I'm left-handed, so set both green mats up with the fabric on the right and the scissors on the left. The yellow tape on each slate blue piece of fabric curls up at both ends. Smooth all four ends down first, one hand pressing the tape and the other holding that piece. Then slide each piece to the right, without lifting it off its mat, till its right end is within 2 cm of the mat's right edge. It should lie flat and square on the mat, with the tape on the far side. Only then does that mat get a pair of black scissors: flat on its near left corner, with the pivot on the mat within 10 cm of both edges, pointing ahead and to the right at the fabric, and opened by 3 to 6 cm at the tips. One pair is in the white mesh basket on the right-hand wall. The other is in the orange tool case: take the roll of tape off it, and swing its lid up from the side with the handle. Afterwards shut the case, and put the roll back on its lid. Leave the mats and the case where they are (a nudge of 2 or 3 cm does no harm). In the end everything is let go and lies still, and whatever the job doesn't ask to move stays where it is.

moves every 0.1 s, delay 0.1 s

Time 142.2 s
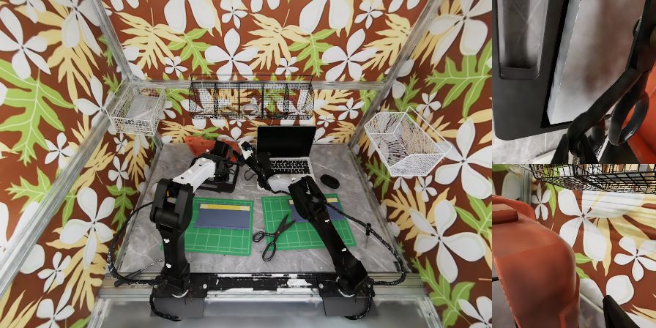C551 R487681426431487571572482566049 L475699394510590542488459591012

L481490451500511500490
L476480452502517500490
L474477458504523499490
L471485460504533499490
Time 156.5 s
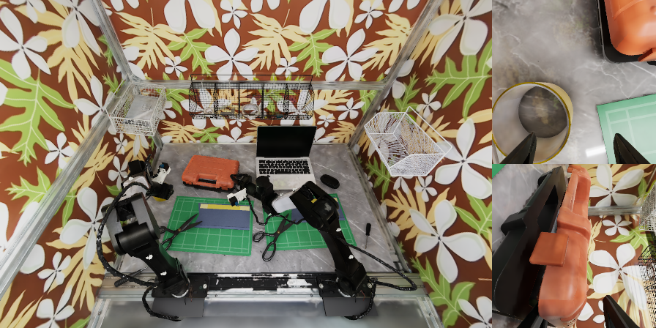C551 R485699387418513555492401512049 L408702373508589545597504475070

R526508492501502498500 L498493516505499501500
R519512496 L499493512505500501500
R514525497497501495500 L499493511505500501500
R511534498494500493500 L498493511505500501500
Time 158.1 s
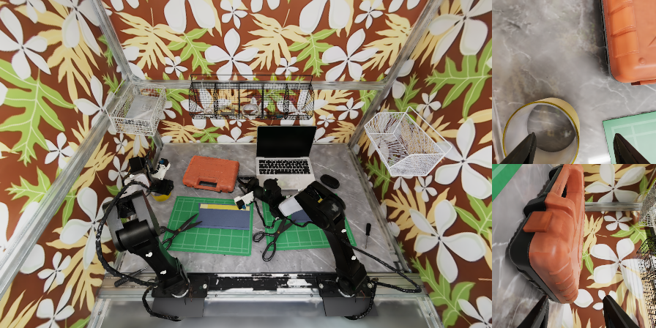C551 R492700385419514557490401512049 L407700378507587549597506475070

R499497500
R499497500
R499497500
R499497500
R500497500
R500497501
R500497501
R500498500
R500498500
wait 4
L500507501499500500471
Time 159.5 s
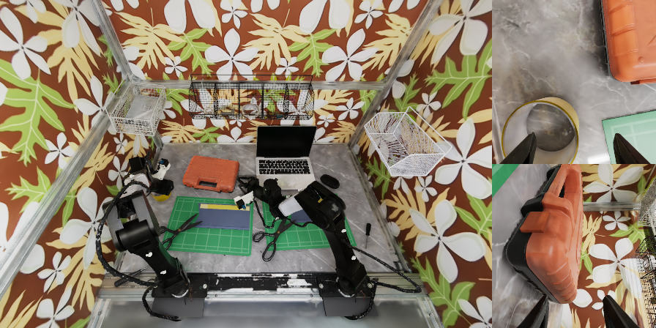C551 R492700385419514557491401511049 L407700377508587549597505475070

L500514502497500499471
L499524502495500498484
L499530502493500497500
L499525502494500498500
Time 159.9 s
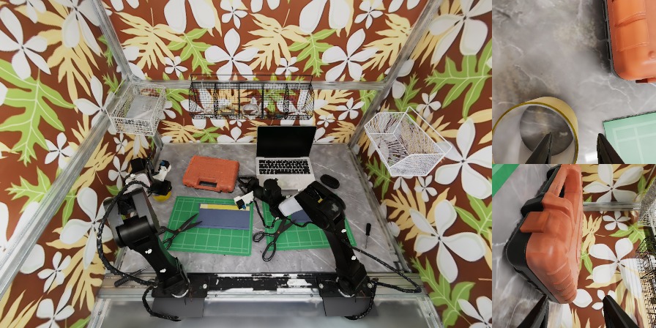C551 R492700385419514557491401511049 L407706377509589545597502475041

L499519502496500498500
L500508502
L500502502
hold
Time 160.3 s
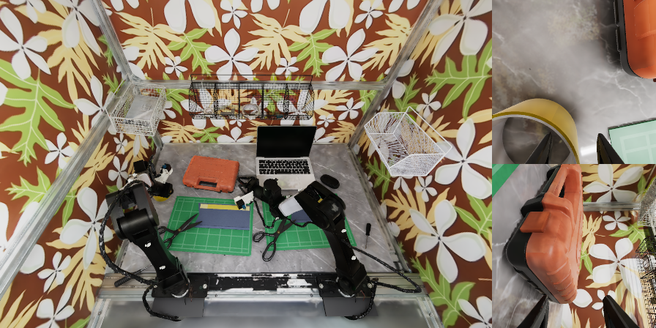C551 R492700385419514557491401511049 L407712377512591540597498475041

hold
hold
hold
R506499496495505502500 L500500500500501500460
R513498492490509504500 L500500501500501500460
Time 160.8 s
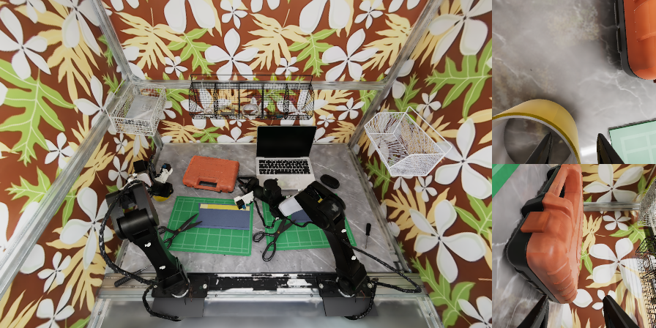C551 R492700385419514557491401511049 L407712378512591540597498475041

R526494486481518508500 L500500500500500500482
R532482482476524513500 L501502499500500500494
R535476479472529517500 L501502499500500500494
R538479480470532518500 L501502499500500500494
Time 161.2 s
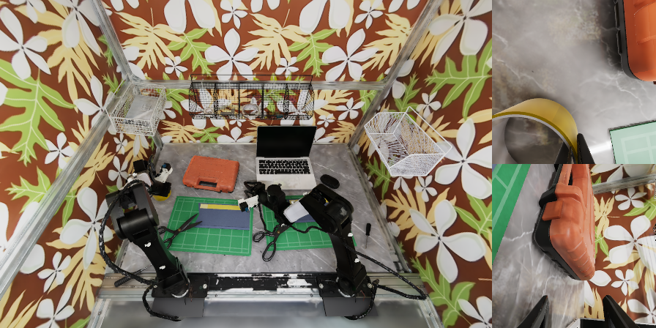C551 R501701379428523566499405532049 L407711378512591541597499475007

R543489480467534517500 L501494498
R546498479464535516500 L501485498
R547502477463535515500 L501466493
R548505475462535515500 L501447489
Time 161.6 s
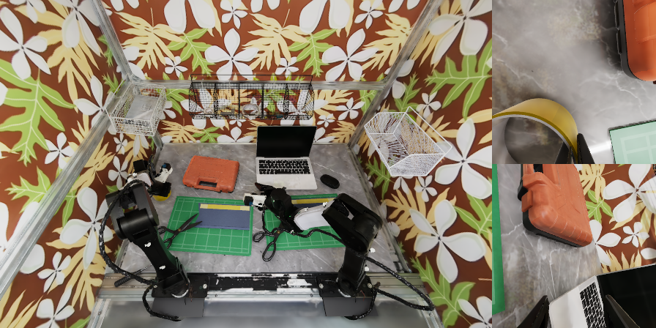C551 R511695372443531576524418551049 L407711378512591540597499475007

R549508472461535514500 L506434492
R550512469460535513500 L513431495
R551513466459534512500 L537453506
R549510465460534512500 L560476516
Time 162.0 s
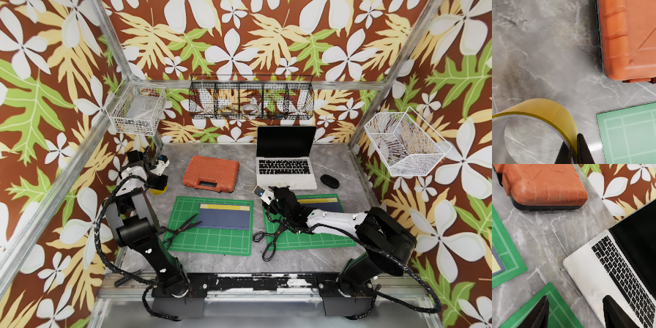C551 R525693365464553577558448563049 L409695378511590542597500475007

R549504466461534513500 L574491524497499500494
R549501465461534514500 L572494530498496501494
R545502468464531512500 L564494535499493502494
R538502468468526511500 L560497538500491502494
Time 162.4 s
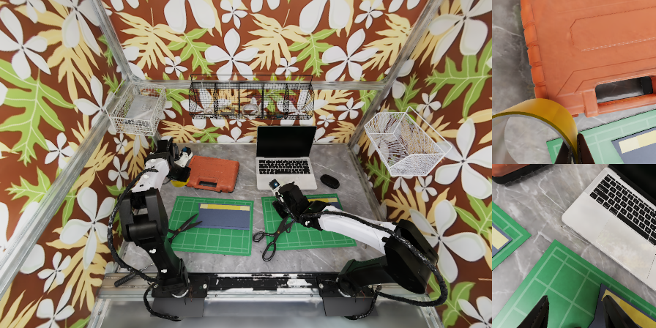C551 R538692357477574564582479553049 L435691386516591539594497467007

R527503472475519508500 L560498539500491502494
R520501476481513506500 L561496539500491502494
R510497484488508504500 L561495539501491503494
R504493490493504503500 L561496537500491503494
